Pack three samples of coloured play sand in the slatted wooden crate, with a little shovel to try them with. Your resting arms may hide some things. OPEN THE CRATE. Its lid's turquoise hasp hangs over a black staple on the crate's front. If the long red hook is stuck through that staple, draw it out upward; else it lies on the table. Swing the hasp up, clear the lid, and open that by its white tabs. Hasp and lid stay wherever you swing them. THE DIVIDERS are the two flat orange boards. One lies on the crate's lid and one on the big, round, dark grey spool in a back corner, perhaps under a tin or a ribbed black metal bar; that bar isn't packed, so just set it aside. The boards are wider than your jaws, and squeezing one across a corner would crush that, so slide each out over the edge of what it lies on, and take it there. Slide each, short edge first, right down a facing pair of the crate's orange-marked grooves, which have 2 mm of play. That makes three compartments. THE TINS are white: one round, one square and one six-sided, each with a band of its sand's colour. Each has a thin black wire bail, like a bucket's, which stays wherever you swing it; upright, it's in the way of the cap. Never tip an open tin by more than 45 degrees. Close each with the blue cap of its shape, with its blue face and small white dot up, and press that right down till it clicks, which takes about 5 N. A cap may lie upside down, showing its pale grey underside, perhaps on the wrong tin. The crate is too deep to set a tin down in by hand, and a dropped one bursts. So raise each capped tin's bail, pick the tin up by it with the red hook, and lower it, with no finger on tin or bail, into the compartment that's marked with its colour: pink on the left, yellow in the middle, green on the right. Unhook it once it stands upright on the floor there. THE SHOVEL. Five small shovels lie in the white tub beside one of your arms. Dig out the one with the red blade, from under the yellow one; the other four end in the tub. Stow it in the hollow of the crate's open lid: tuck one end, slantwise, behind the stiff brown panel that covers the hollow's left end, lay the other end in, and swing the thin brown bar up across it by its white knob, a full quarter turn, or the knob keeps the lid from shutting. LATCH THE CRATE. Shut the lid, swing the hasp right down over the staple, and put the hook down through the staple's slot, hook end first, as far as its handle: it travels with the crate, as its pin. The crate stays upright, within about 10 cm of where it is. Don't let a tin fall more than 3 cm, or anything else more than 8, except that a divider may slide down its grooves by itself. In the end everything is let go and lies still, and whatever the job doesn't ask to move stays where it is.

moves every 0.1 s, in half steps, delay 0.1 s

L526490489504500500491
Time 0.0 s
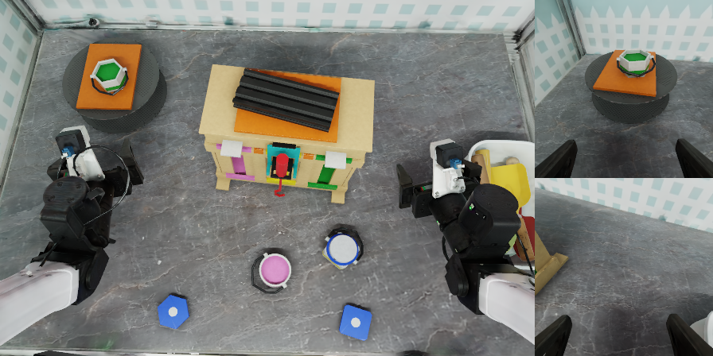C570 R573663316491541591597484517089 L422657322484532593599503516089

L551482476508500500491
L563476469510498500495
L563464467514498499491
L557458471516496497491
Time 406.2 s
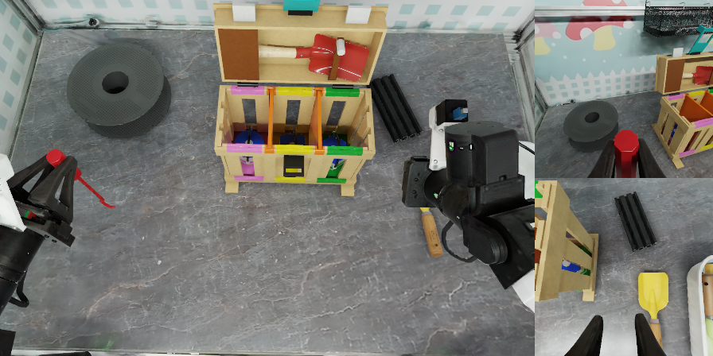C570 R563644304501580560600500497032 L433610297529513595596500471018

R553576432472496497500
R551574432472496497500
R547572434472496497500
R541566440474496499500
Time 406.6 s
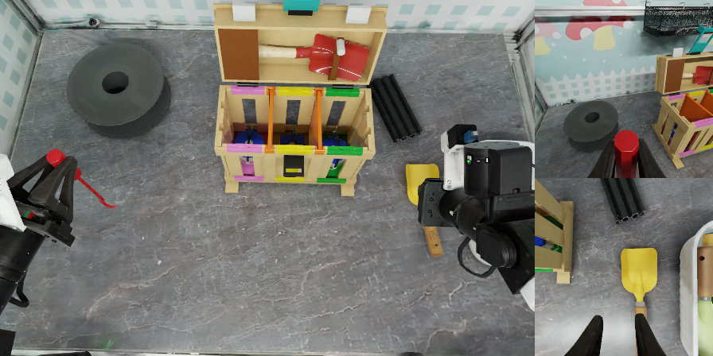C570 R572654296502587549600499496032 L433610297529513595596500471018

R536558444478496499500
R530552449480496499500
R520542455482494499500
R512540465486496499500
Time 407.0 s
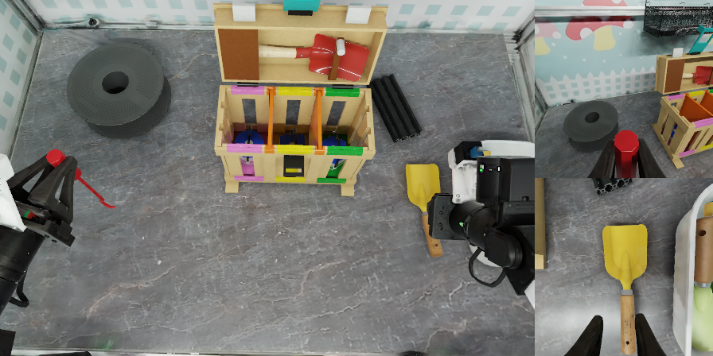C570 R576660292503590544600499496032 L433610297529513595596500471018

R509538470488496499500
R507542472488496501500
R509540476488498501500
R509540480490498500500
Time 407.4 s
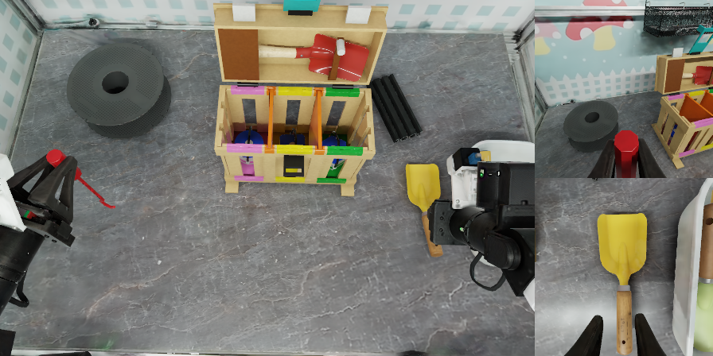C570 R576663291502591541600499497032 L433610297529513595596500471018

R507538480490498498500
R507538480492498498500
R507532480492500498500
R507526480492500500500
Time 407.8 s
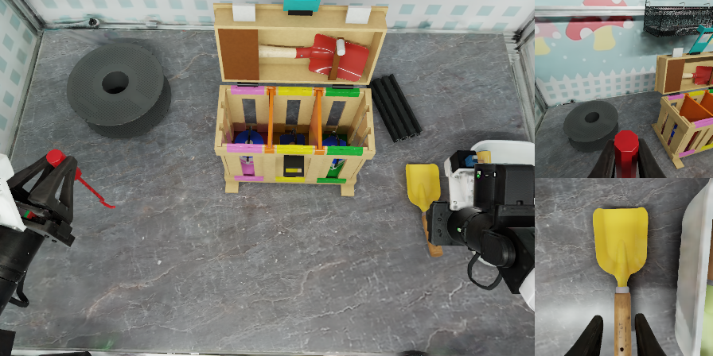C570 R577666291502591541600499497032 L433610297529513595596500471018

R505520480492500500500
R505520480492500500500
R505520478492498500500
R505520478492498500500
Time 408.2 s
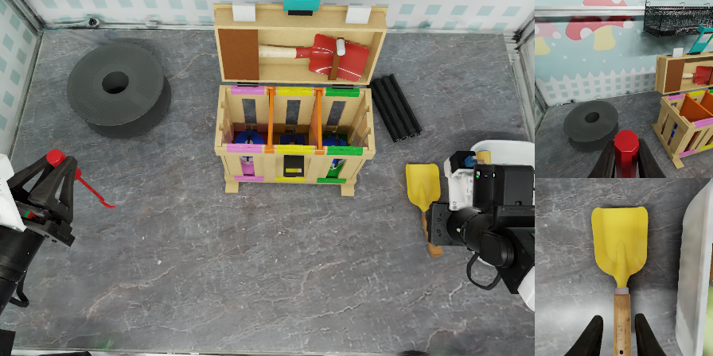C570 R577666290502592540600499497032 L433610297529513595596500471018

R503518480492498498500
R501510488
R500504492
R500504492
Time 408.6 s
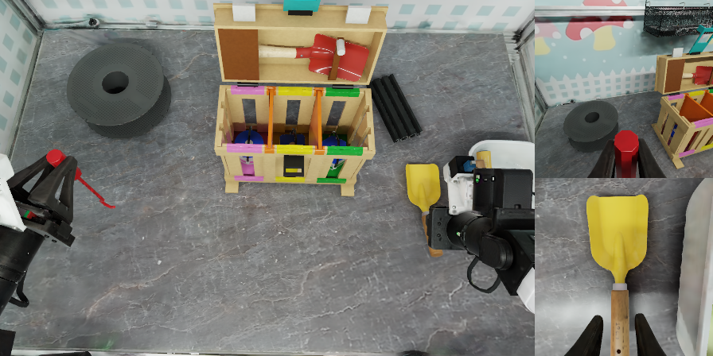C570 R577668289502592539600499497032 L433610297529513595596500471018

R500504492
R500504494
R500502496
hold
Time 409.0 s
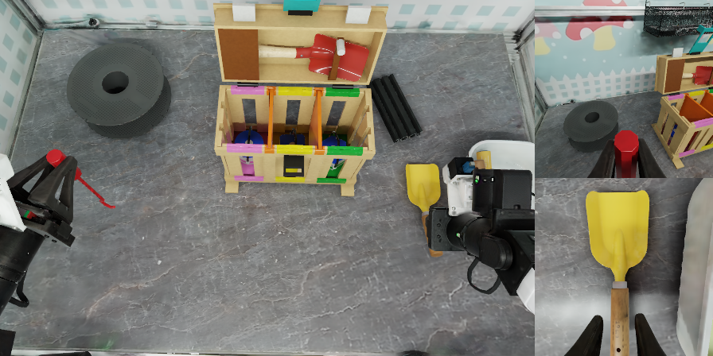C570 R577668288502593538600499498032 L433610297529513595596500471018

hold
hold
hold
R500512510504498500500
R501526518506496502500
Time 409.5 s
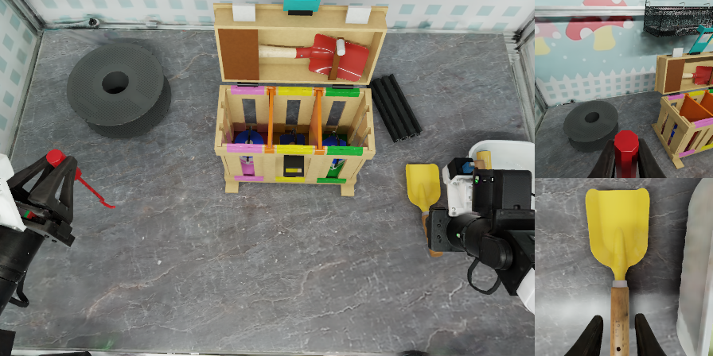C570 R577669288502593537600498498032 L433610297529513595596500471018

R499524520508496502500
R499520524508496500500
R499512526510498502500
R499516524510498502500
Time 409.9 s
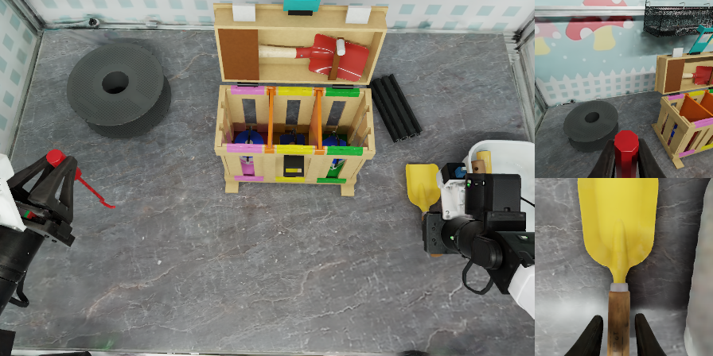C570 R577674289502593536600498500032 L433610297529513595596500471018

R499510518508500502500
R499508516506500502500
R499504518506500502500
R499510516
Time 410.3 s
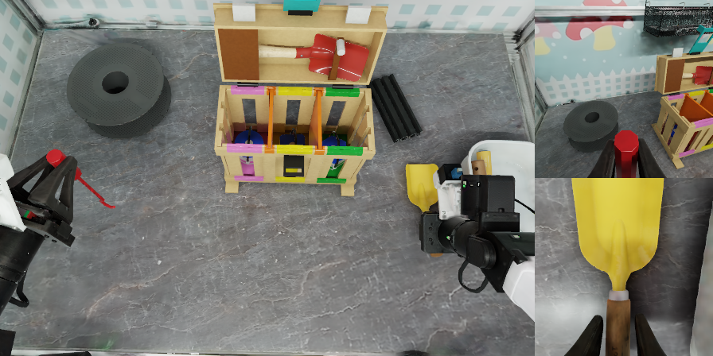C570 R577676289502593536600498500032 L433610297529513595596500471018

R499512512
R499514512
R499508512
R499500514
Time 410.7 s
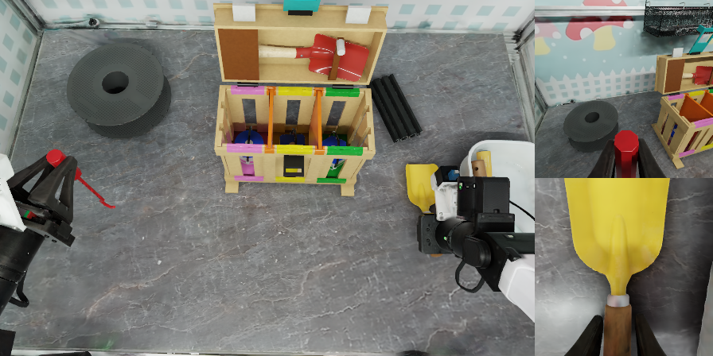C570 R577679288502594535600498500032 L433610297529513595596500471018

R499496516506500502500
R499494516
R499494514
R499492514506500502500
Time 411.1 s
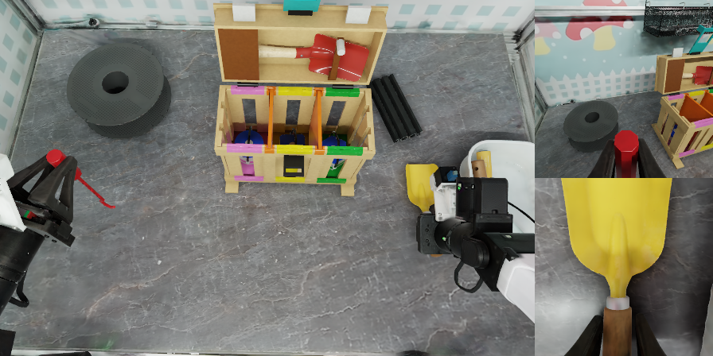C570 R577680289502593536600498500032 L433610297529513595596500471018

R499492514
R501494512
R500494508
R500496506
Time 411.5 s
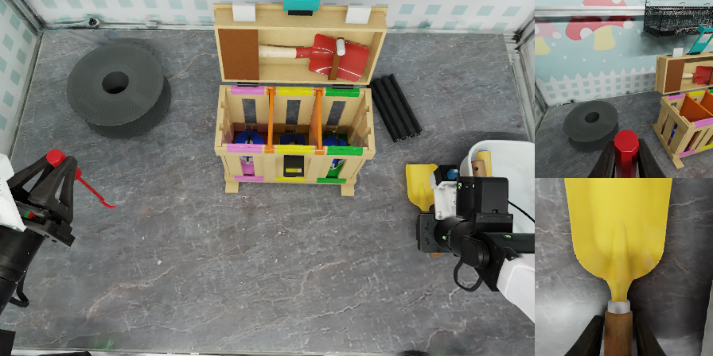C570 R577679290502593537600498500032 L433610297529513595596500471018

R500496504
R500496504
R500496504
R500498504
R500498502
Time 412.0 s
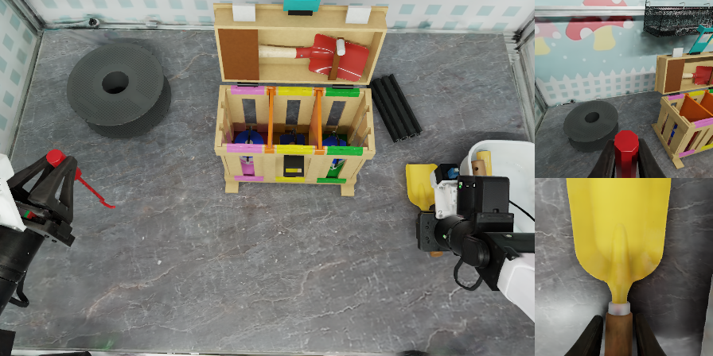C570 R577679290501593538600498500032 L433610297529513595596500471018

hold
hold
R502500498498500500468
R502502498498500500468
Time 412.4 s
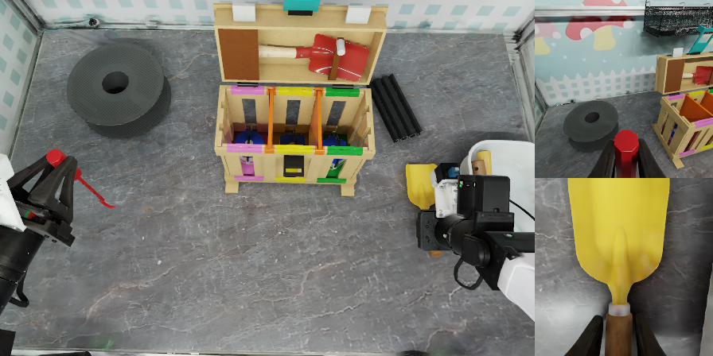C570 R577679291501592538600499500021 L433610297529513595596500471018

R500502498498500500479
R500502496498500500479
R500502496498500500479
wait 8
R499476476492500500490
R498452456486500501490
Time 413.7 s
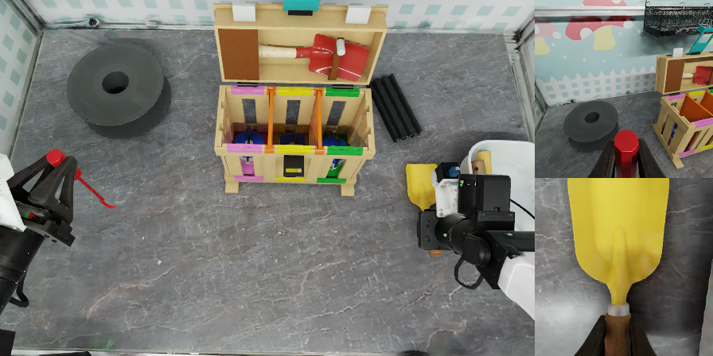C570 R577678289501594535600499500021 L433610297529513595596500471018

R502416446486500501490
R508388450492500500490
R512372447
R513374437
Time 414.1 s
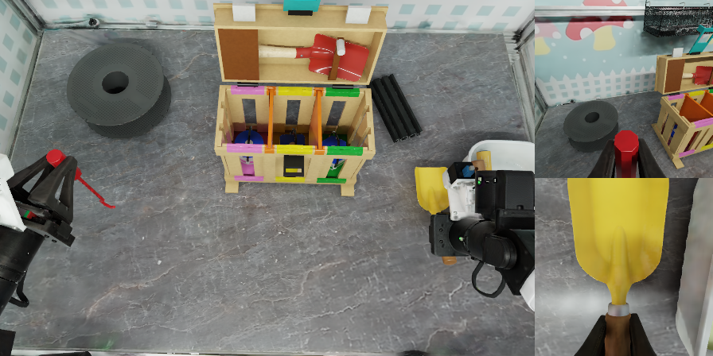C570 R578662285501594534600499499021 L433610297529513595596500471018

R515392437496498500490
R518408445498496500490
R531436471500496500490
R540454496504496500490
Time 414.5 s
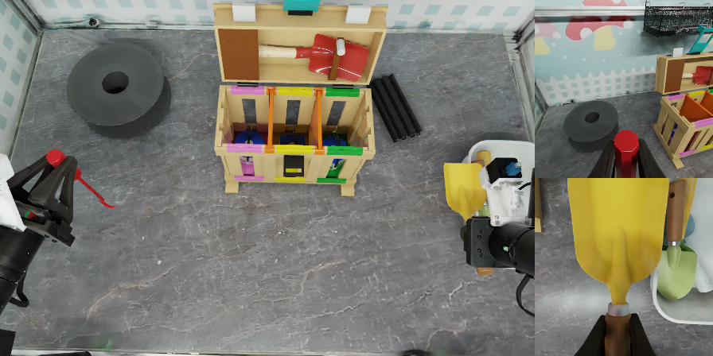C570 R583646278502594534600499498021 L433610297529513595596500471018

R553480522506496498490
R560500537508494498490
R556508546508494498490
R562512551512494497490
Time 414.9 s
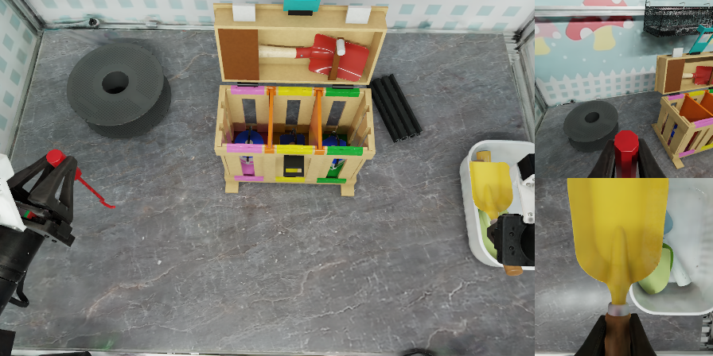C570 R593647280502595531600499495021 L433610297529513595596500471018

R567512555516494495490
R575516555516494495490
R554506548516494495490
R556508544516494493490
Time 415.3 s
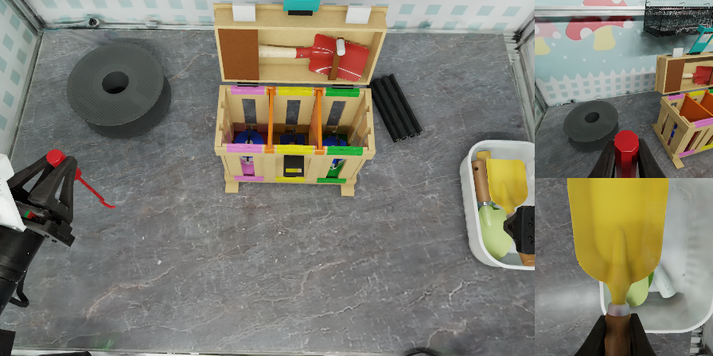C570 R603652283502595530600500494021 L433610297529513595596500471018

R564510541518494493490
R580518538516496493490
R562512535514496493490
R547510532516494493490
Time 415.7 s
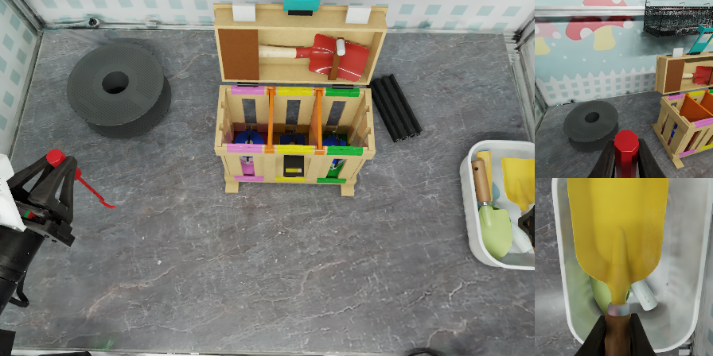C570 R613657285502595531600500493021 L433610297529513595596500471018

R541512530516496493490
R533518525514498495490
R519526519510498496490
R505526516508496498490
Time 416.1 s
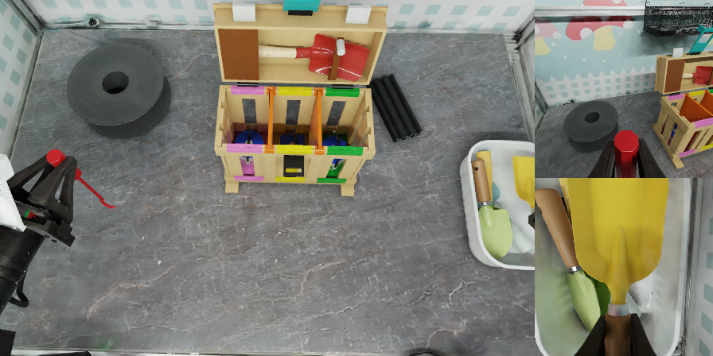C570 R618660287504594534600498493021 L433610297529513595596500471018

R501528512508496498490
R501530512508496500490
R501532512508498500490
R501530512508498498490
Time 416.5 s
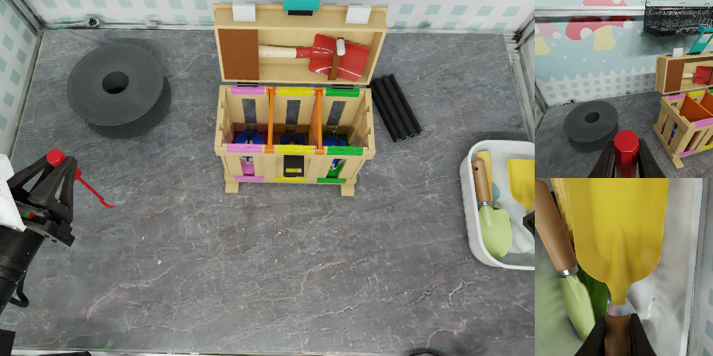C570 R618665287504594534600498494021 L433610297529513595596500471018

R503530512508498498490
R503530514508498498490
R503530514508498498490
R503530512508498498490
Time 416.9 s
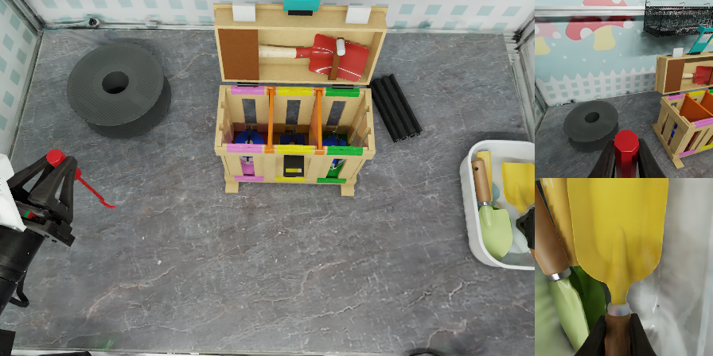C570 R618670287504594534600498494021 L433610297529513595596500471018

R500526510506498498490
R501520512508500498490
R500518510506500500490
R498520508
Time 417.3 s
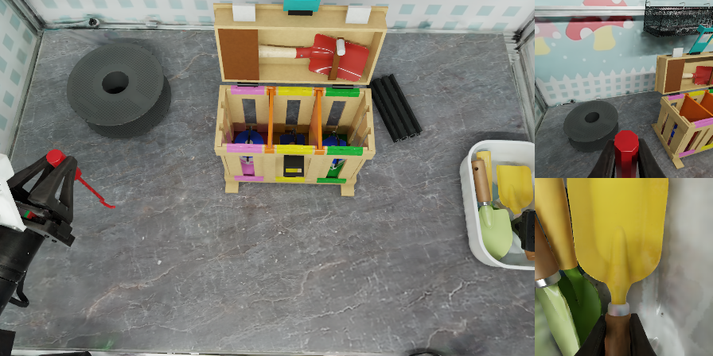C570 R618673288504594534600498494021 L433610297529513595596500471018

R496520506
R494520504
R494516502
R492514500
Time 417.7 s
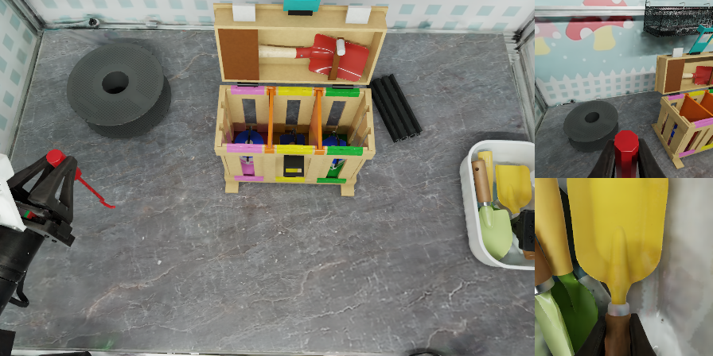C570 R618674288505593536600497494021 L433610297529513595596500471018

R492514498
R492514496
R492514496
R492514496
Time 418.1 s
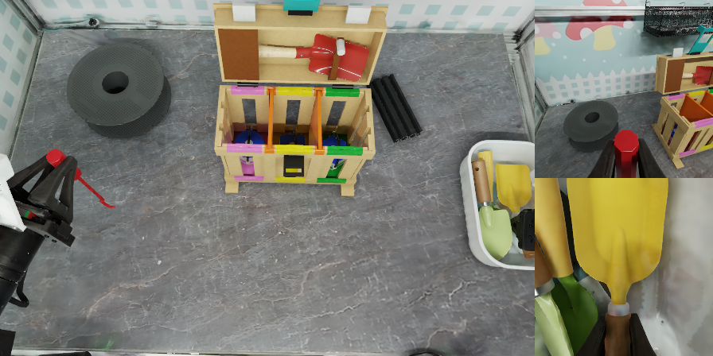C570 R618674289505593537600497494021 L433610297529513595596500471018

R492514494
R494514490
R491514488494500502490
R491512488494500502490
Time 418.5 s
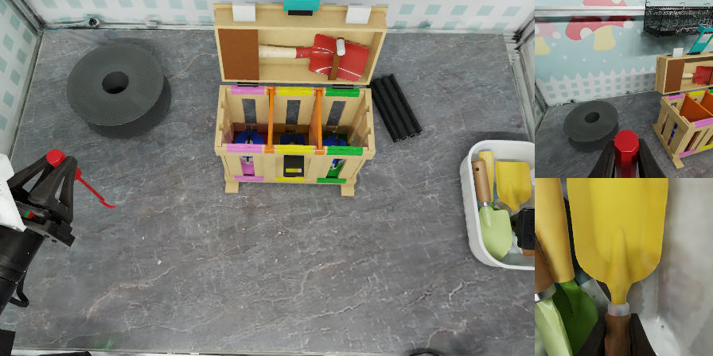C570 R618674290505592539600497495021 L433610297529513595596500471018

R498508494496500502490
R502502500500500500490
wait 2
R500502500500500500515
R500502500500500500515
R500502500500500500514
R496502498
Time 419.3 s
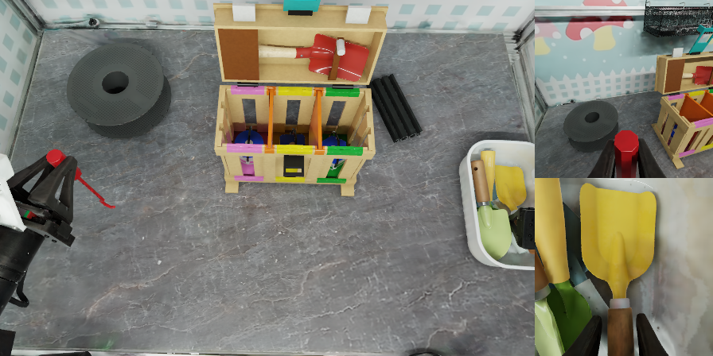C570 R619674290506592539600496494035 L433610297529513595596500471018

R496502498
R496502498
R496502498
R496502498
R496502498
R496502498
hold
R498502498
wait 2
R492476490494500504500
R485452483490500506500
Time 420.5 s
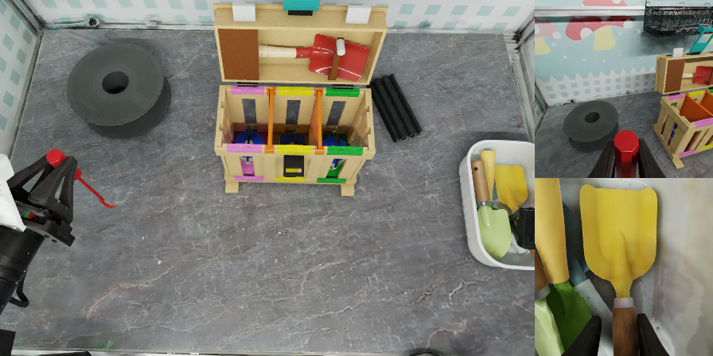C570 R619674290505592539600496494035 L433610297529513595596500471018

R489424486492500504500
R500398498
R491384520510502494500
R480382537516502491500
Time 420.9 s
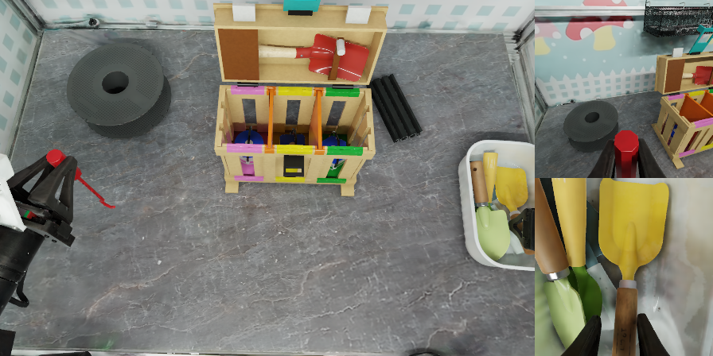C570 R617666287501594533600501494035 L433610297529513595596500471018

R460398546520502491500
R452410552520504491500
R452418554520508491500
R457416558522508491505
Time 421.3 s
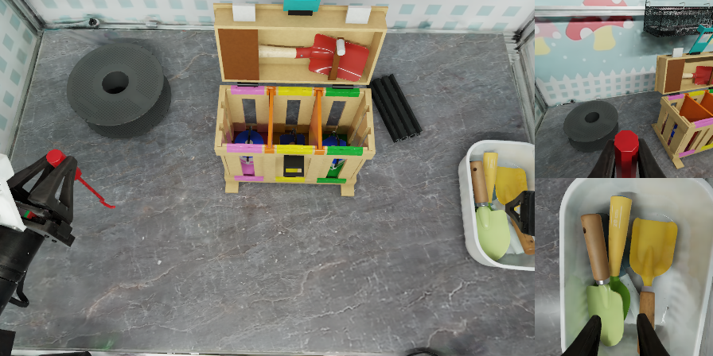C570 R606657294499593537600502499035 L433610297529513595596500471018

R461412560524510489505
R461410558526510489500
R459408560526510489500
R459408560528510489500
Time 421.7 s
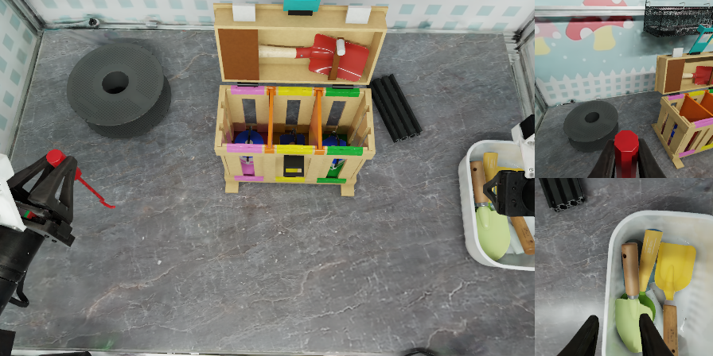C570 R596650301499591541600502500039 L433610297529513595596500471018

R459406560528510491500
R457408560528510491505
R457408560528510493505
R455410562528510493500
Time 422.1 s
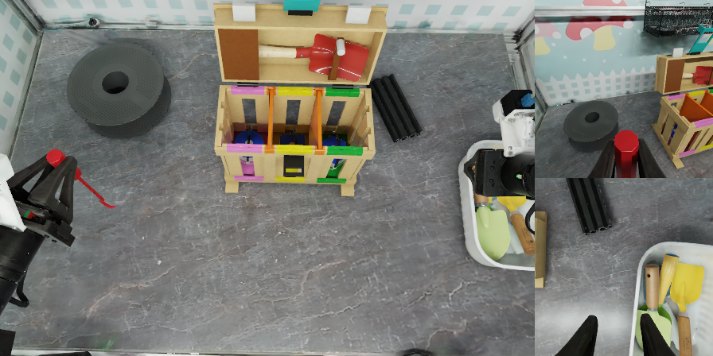C570 R585642308499588547600500501044 L433610297529513595596500471018

R455416562526510493500
R455420562524510493500
R455418562526510495500
R455416562526510495505
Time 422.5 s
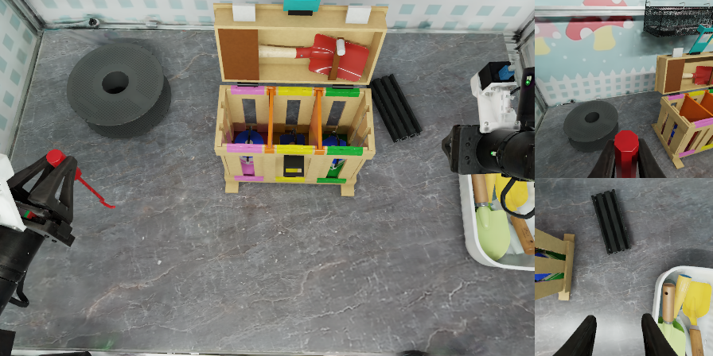C570 R573634316499585552600500503045 L433610297529513595596500471018

R453414560526510497505
R451414560526510497500
R451414560528508497500
R451414558528508497500
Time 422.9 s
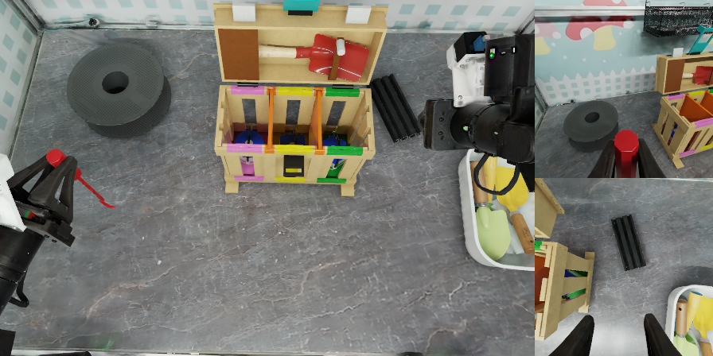C570 R563628323498583556600499504048 L433610297529513595596500471018

R451412558528508499500
R449412558528510499500
R449410558526510499500
R448412556526508499500
